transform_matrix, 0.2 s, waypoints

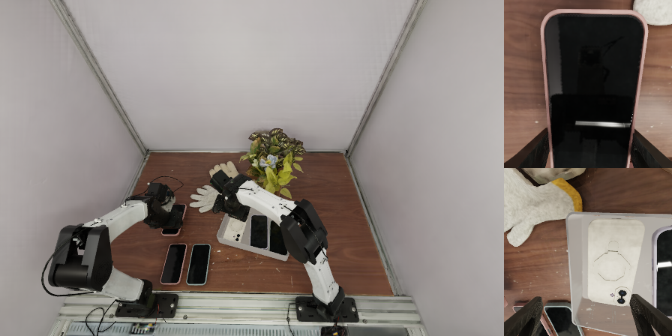R 309 38 101, 14 20 -97, -23 -95 -22, 85. L 290 289 45, 20 -4 -98, 0 -100 4, 74. Camera -111 -77 880, 65 3 -76, 2 -100 -2
right matrix: 0.962 -0.233 0.141 0.309 -0.257 -0.946 0.196 0.038 0.087 -0.225 -0.970 0.101; gripper: 0.085
left matrix: 0.981 -0.003 0.195 0.290 0.005 -0.999 -0.039 0.289 0.195 0.039 -0.980 0.045; gripper: 0.074

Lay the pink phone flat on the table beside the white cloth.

right matrix: 0.965 -0.251 0.076 0.300 -0.256 -0.964 0.065 0.018 0.056 -0.083 -0.995 0.084
left matrix: 0.977 0.022 0.212 0.286 0.019 -1.000 0.018 0.294 0.212 -0.013 -0.977 0.045; gripper: 0.033
